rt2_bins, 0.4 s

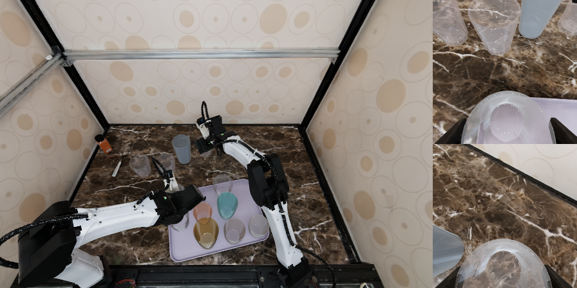R 551 -9 85, 57 41 -71, 59 -81 0, 83. L 278 99 86, 69 18 -70, 27 -96 1, 92. Camera -61 -58 798, 64 -1 -77, -1 -100 1

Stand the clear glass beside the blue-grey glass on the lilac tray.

0 121 123 153 124 134 129 40 127 133 153 137 138 120 0
